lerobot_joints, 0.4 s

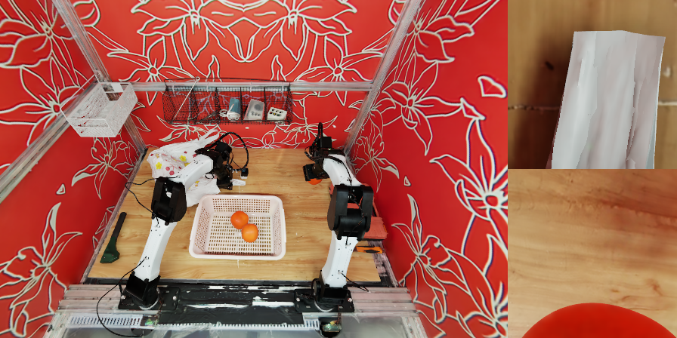R joints -3 115 97 -50 1 -11, 473 -332 110, 38 -3 -92, 12 -99 8, 69. L joints -24 143 127 -59 10 64, 488 60 34, 18 -26 -95, -98 -5 -17, 57. Camera -139 -67 871, 65 1 -76, 1 -100 0
{"right_j1.pos": -2.7, "right_j2.pos": 115.5, "right_j3.pos": 96.6, "right_j4.pos": -49.9, "right_j5.pos": 0.9, "right_j6.pos": -11.2, "right_grip.pos": 75, "left_j1.pos": -24.0, "left_j2.pos": 143.2, "left_j3.pos": 127.4, "left_j4.pos": -58.8, "left_j5.pos": 9.8, "left_j6.pos": 64.2, "left_grip.pos": 62}

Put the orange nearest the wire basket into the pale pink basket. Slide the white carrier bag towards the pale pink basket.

{"right_j1.pos": 0.0, "right_j2.pos": 101.9, "right_j3.pos": 88.4, "right_j4.pos": -52.6, "right_j5.pos": -0.1, "right_j6.pos": -7.6, "right_grip.pos": 71, "left_j1.pos": -28.8, "left_j2.pos": 144.8, "left_j3.pos": 126.6, "left_j4.pos": -48.1, "left_j5.pos": 12.9, "left_j6.pos": 56.2, "left_grip.pos": 57}
